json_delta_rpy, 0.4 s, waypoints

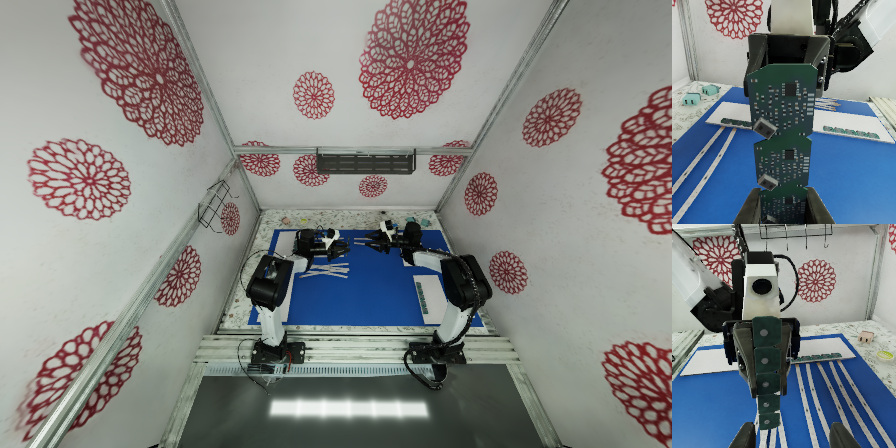R 389 -56 209, 7 100 -2, 99 -7 -7, 40. L 372 37 175, 9 -99 -5, -99 -10 8, 23. Camera -94 83 881, 65 0 -76, 0 -100 0

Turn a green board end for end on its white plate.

{"right": {"position": {"x": 24.0, "y": -92.6, "z": -48.6}, "rotation": {"roll": -19.1, "pitch": 22.9, "yaw": -31.8}, "grip": 0.44}, "left": {"position": {"x": -63.2, "y": 109.2, "z": -32.2}, "rotation": {"roll": 19.6, "pitch": 18.1, "yaw": 31.6}, "grip": 0.19}}
